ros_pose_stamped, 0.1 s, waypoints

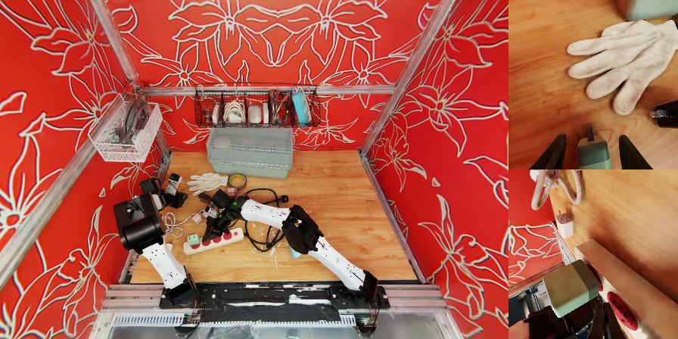R 199 272 48, -47 68 -56, 12 -58 -81, 0. L 418 422 42, 68 -26 -69, -34 -94 2, 50. Camera -128 63 883, 64 1 -77, 0 -100 -1
right_pose: {position: {x: 0.1989, y: 0.2724, z: 0.0481}, orientation: {x: -0.868, y: -0.165, z: 0.188, w: 0.430}}
right_gripper: {position: 0.0000}
left_pose: {position: {x: 0.4177, y: 0.4222, z: 0.0418}, orientation: {x: 0.905, y: -0.152, z: 0.389, w: 0.078}}
left_gripper: {position: 0.0501}

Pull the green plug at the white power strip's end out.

right_pose: {position: {x: 0.1987, y: 0.2728, z: 0.0509}, orientation: {x: -0.868, y: -0.166, z: 0.188, w: 0.429}}
left_pose: {position: {x: 0.4050, y: 0.4236, z: 0.0596}, orientation: {x: 0.904, y: -0.152, z: 0.394, w: 0.073}}
left_gripper: {position: 0.0507}
